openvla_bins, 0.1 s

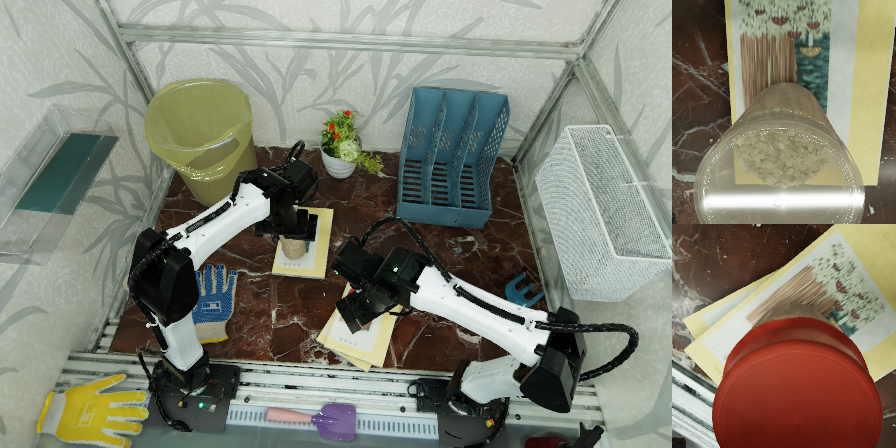R 67 177 804, -11 40 91, 84 -45 30, 94. L -116 24 928, 1 36 93, 100 8 -4, 94. Camera 938, 0 -54 -84

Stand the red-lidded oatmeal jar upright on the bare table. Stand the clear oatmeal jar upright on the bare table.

127 131 137 128 129 128 255 128 130 136 128 128 128 255
